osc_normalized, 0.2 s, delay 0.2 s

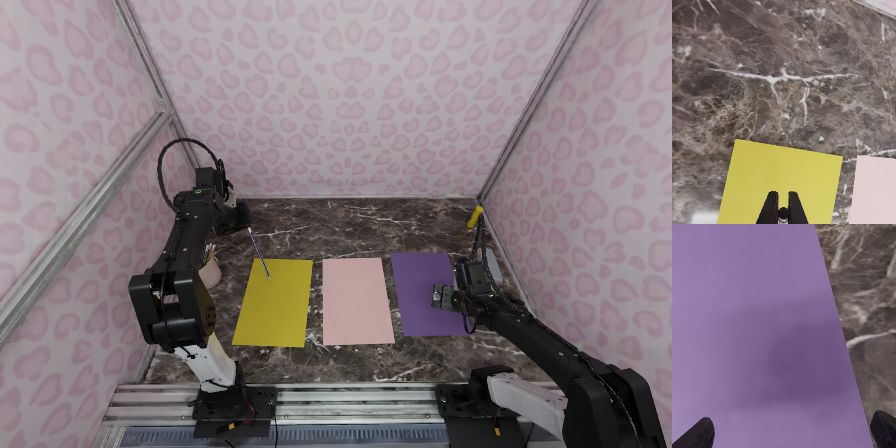R 256 -297 65, 50 -10 -86, -19 -98 0, 88. L 432 321 202, 48 -21 -85, 16 -93 32, 6. Camera -114 64 847, 65 -2 -76, -1 -100 1

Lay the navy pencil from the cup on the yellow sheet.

[0.000, 0.000, 0.000, 0.000, 0.000, 0.000, -0.99, -0.139, -0.018, -0.222, -0.045, 0.298, 0.112, 1.00]
